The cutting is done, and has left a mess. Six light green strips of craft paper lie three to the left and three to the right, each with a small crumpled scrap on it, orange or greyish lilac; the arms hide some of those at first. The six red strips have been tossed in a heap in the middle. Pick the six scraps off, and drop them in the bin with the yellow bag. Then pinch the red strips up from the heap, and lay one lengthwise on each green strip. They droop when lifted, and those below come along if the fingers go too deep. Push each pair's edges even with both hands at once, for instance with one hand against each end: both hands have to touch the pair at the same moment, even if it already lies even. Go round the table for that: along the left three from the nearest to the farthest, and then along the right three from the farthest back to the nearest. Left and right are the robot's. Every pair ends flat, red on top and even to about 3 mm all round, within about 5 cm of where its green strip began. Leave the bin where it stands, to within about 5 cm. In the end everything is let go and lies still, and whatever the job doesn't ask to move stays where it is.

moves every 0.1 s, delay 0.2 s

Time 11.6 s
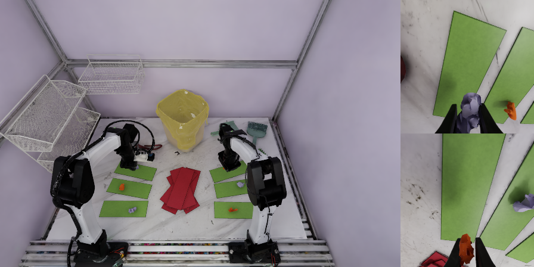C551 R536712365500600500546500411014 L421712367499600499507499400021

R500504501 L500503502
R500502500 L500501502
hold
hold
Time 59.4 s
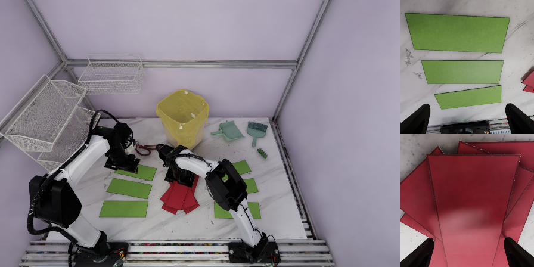C551 R479722349500600500596500473085 L421694353499600499598500481085

R503502505
R503502505
R504502505
R504502505
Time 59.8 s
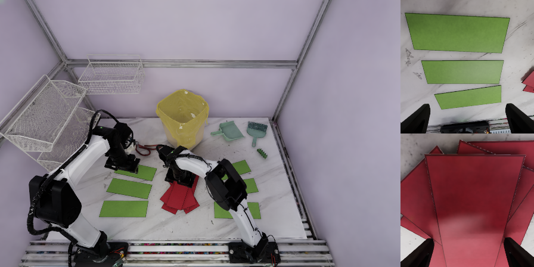C551 R479722349500600500596501473085 L421694353499600499598500481085

R504502504
R502501502
hold
hold
hold
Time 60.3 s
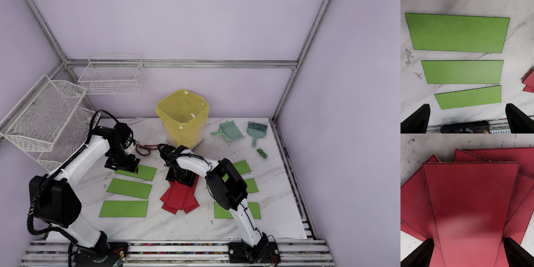C551 R480723351500600501596501472085 L421694353499600499598500481085

hold
R500500500
R500501500
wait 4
R501500500500500500483
R500500500500500500483
R500499500500500500490
R500499500500500500495
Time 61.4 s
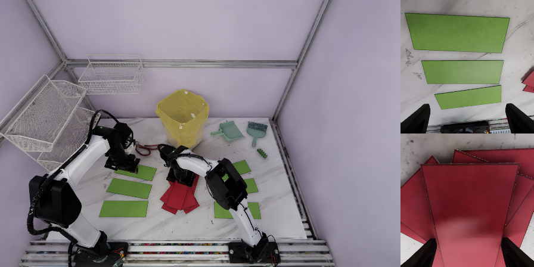C551 R480723351500600501596500472075 L421694353499600499598500481085

R500499500500500500495
R500499500500500500495
R500478500499500500505
R500457500
R499459501
R499469500
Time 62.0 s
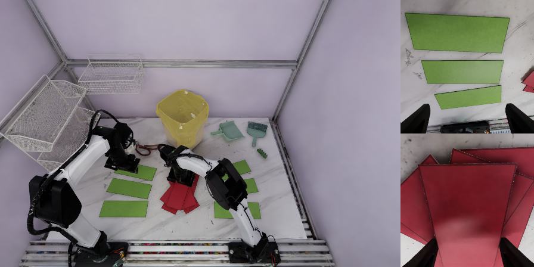C551 R481720350501600500596499472073 L421694353499600499598500481085

R504484496
R503487496
R501487499
R499487500
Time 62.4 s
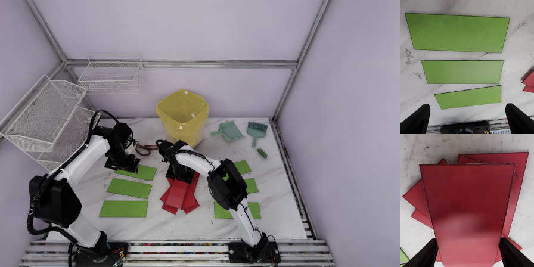C551 R480716350502600499596498471073 L421694353499600499598500481085

R498488501
R497488502
R497489502
R498491502
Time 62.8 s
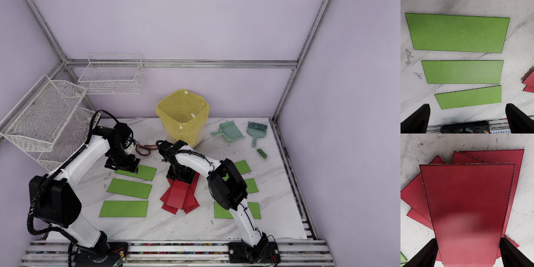C551 R481715350502600498596497471073 L421694353499600499598500481085

R498494501
hold
hold
R500502500
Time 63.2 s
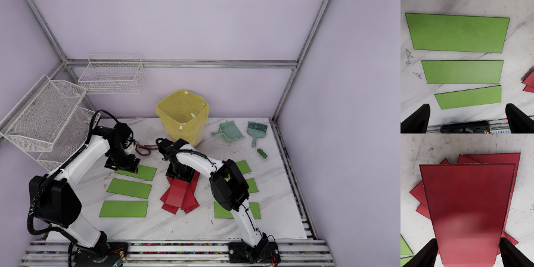C551 R480712351500600500596500471073 L421694353499600499598500481085

R500502500
R500502499
R500502499
R500502499
R500502500
R500502500
R500502500
R514498504499506499500 L514503499
R527494508499511499500 L528506498
R539491511499516499500 L539509497
R545488510499519499500 L544511498
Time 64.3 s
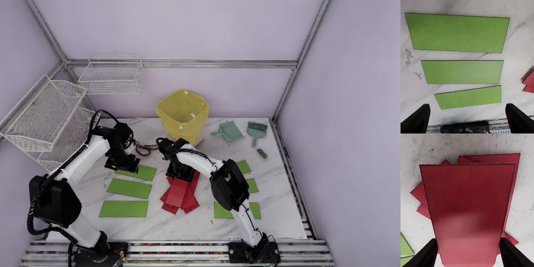C551 R482712352500600500595500469073 L423694352499600499598501480085

R544487509500520499500 L542512499500497499500
R542490508500520499500 L540511500500496499500
R543495507499520499500 L541509501501495499500
R543498507499520499500 L542507502502495499500
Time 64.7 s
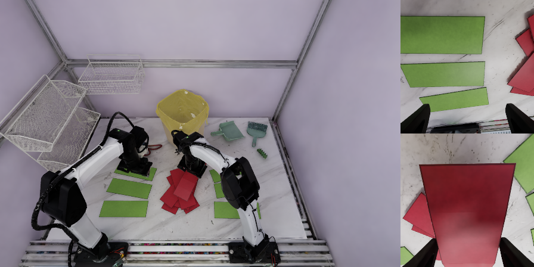C551 R496707357499600500587501450073 L436698350498600497597502477085

R544500507499520499500 L542506503503496498500
R542501508499520499500 L541506503502496498500
R541502509500520500500 L540506502502496498500
R540504510500520500500 L540506502502496498500
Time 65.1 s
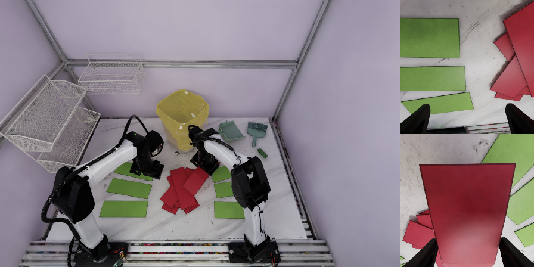C551 R511707361500600499575499434073 L448701349497600498597502478085

R540507510500520500500 L540506501501496498500
R539508511501519500500 L539505501501496498500
R539511511501519500500 L538505501501497498500
R537512510501518500500 L535505499501497499500
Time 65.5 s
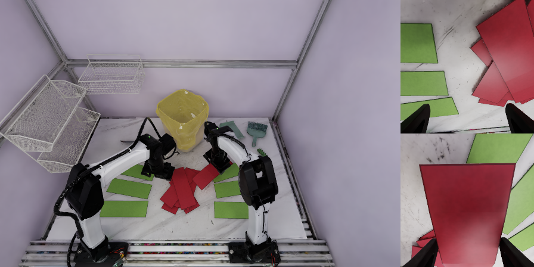C551 R525708365500600498559499420073 L460704349497600498598502479085

R526509507501514500500 L527503499501497499500
R520509506501512500500 L526504499500497499500
R517510505500510500500 L525504499500497499500
R516511503500509500500 L525504499
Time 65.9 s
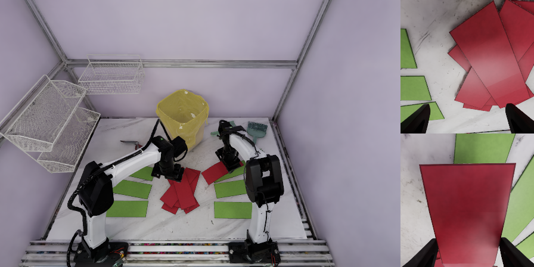C551 R536710368500600499547499411073 L468706348498600499598502479085

R515512502499509499500 L523504497
R513513501498508499500 L519502498
R510512500498506499500 L517501499
R509513500498505499500 L514501498
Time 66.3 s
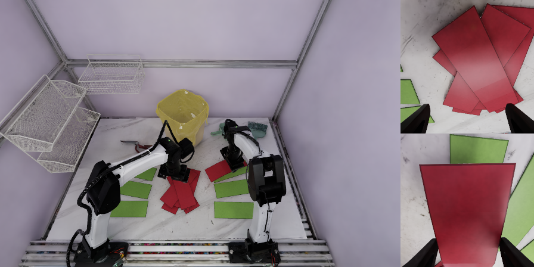C551 R541711370499600501539501408073 L475707348498600500598502480085

R509513500498505499500 L513502497
R509514499497505499500 L512502496
R509515499497505499500 L512502496
R507516498497505499500 L510501496
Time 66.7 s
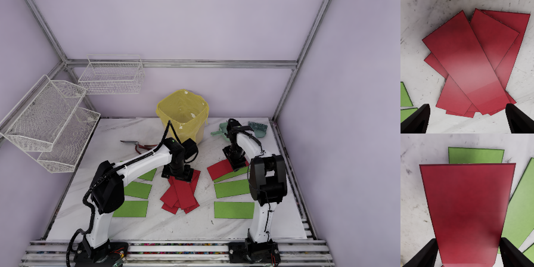C551 R543711371499600502535502406073 L479708349499600500598501480085

R504515497497503499500 L507501496
R502515496496502499500 L505500497
R501515495496502499500 L504500497
R501515495496502499500 L504500497
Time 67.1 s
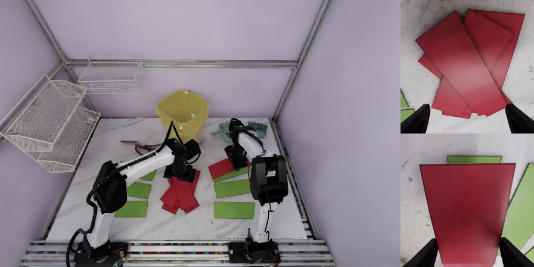C551 R545711372499600503533503406073 L480708348499600500598501481085

R501515495496502499500 L504500497
R501513496496501499500 L504500497
R501508497 L502500498
R501503499
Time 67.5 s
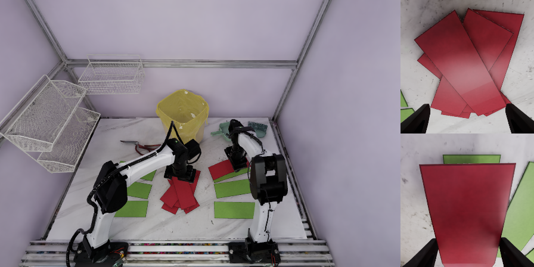C551 R545713371500600500532501405073 L481708348499600500598501481085

hold
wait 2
L500505503500492500500
L500509505500485500500
L499513508500479500500
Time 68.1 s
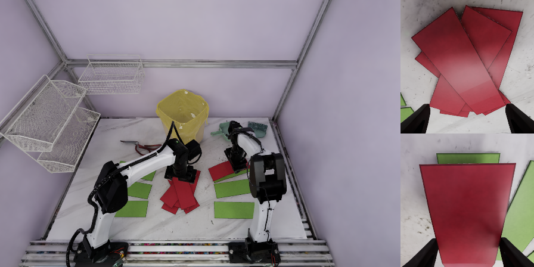C551 R545715370500600499532499405073 L481708347499600499598501482085

L499515509501476499500
L499515510501474499500
L497517510501472500500
R504507501 L496519508500472500500
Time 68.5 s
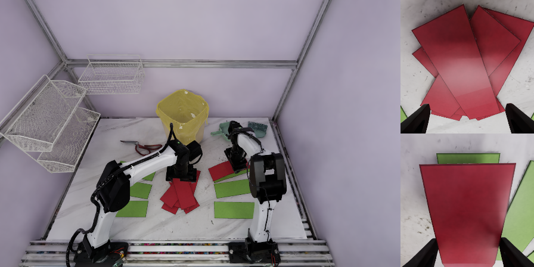C551 R545715370500600499532499405073 L482711348498600499600502499085

R506513503 L496520506500473501500
R506513503 L496516504500479501500
R504514504501500500500 L496516504500486500500
R502514504 L495516503500492500500
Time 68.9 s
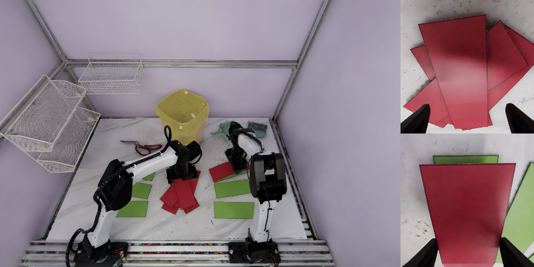C551 R546716370500600498531499405073 L482715351499600499597501524085

R501514503 L494517502500495501500
R501514504 L494516501499497501500
R501513504 L495516501
R501513504 L495515501
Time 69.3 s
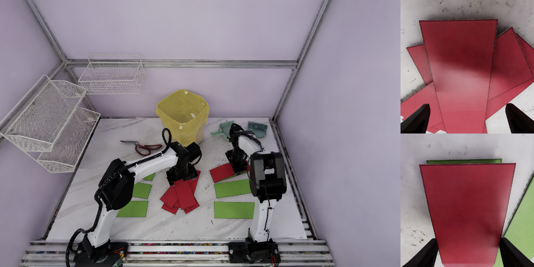C551 R547720370500600499530499405073 L482719351499600499595501532085

R501512503 L494515501
R501511503 L494513500
R501508502 L494511500
R500505502 L495508500
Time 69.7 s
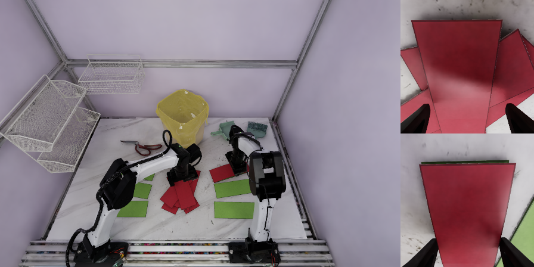C551 R547723371500600499530499405073 L482721352499600499594501533085

R500503502 L495507500
R500503502 L495507500
R500503501 L494507499
R500502501 L495506499
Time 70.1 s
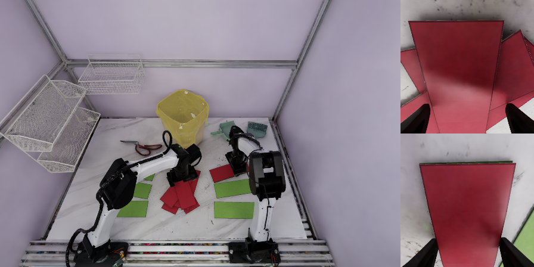C551 R547724371500600499530499405073 L482722352500600500594500533085

L497504500
L499501500
hold
hold
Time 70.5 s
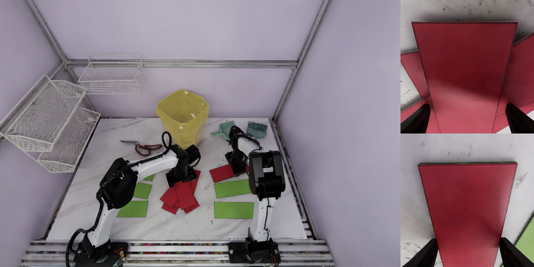C551 R547725371500600499531499405073 L480724352499600499594502534085

hold
R500500501500501500516 L500499500500500500483
R500500501500501500516 L500499500500500500483
R500500501500501500511 L499499499500500500490
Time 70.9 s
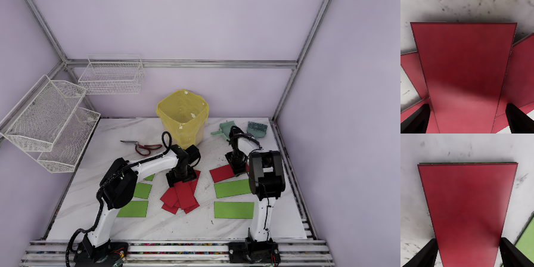C551 R547725371500600499531499405078 L481724352499600499594501534078

L499499499500500500495
L499499499500500500495
hold
L499499499500500500506
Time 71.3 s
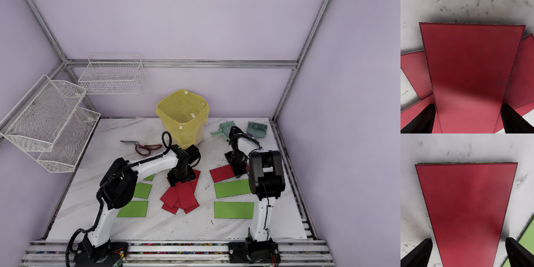C551 R547725371500600499531499405088 L481724352499600499594501534073

hold
R500497501
R500496501
R500471501 L499478499
R500447500 L499457499
R500451500 L499458500
R500465495 L503465503
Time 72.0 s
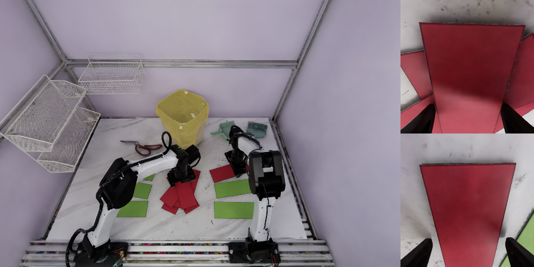C551 R547721372500600499531499405088 L480722351497600497594503534073

R501481489 L501477502
R501489489 L501484502
R501489493 L504484504503500498500
R500489496 L505484505504500497500
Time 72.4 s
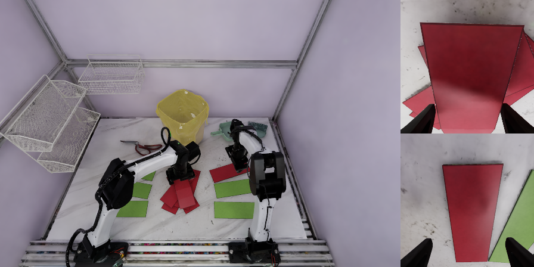C551 R547715373500600498531498405088 L479717351496600496594505534073

R500490497 L506485505504500497500
R500492498 L505488504503500497500
R500497498 L503492503
L502498501
